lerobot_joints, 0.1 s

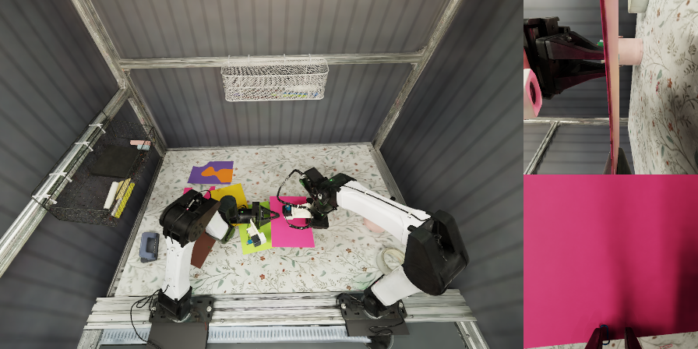R joints 30 92 68 -60 -6 -54, 249 -132 110, 3 15 -99, 100 -7 2, 18. L joints -27 124 39 82 62 91, 287 -12 99, 0 -100 -3, -4 3 -100, 0. Camera -79 23 821, 62 2 -79, -1 -100 -3
{"right_j1.pos": 30.0, "right_j2.pos": 91.9, "right_j3.pos": 67.9, "right_j4.pos": -59.9, "right_j5.pos": -6.1, "right_j6.pos": -54.4, "right_grip.pos": 20, "left_j1.pos": -27.1, "left_j2.pos": 123.8, "left_j3.pos": 38.9, "left_j4.pos": 82.0, "left_j5.pos": 62.3, "left_j6.pos": 90.6, "left_grip.pos": 0}

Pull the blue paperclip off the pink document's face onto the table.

{"right_j1.pos": 29.7, "right_j2.pos": 93.2, "right_j3.pos": 65.4, "right_j4.pos": -58.2, "right_j5.pos": -6.2, "right_j6.pos": -54.7, "right_grip.pos": 20, "left_j1.pos": -27.1, "left_j2.pos": 124.1, "left_j3.pos": 39.5, "left_j4.pos": 83.9, "left_j5.pos": 62.8, "left_j6.pos": 90.0, "left_grip.pos": 0}
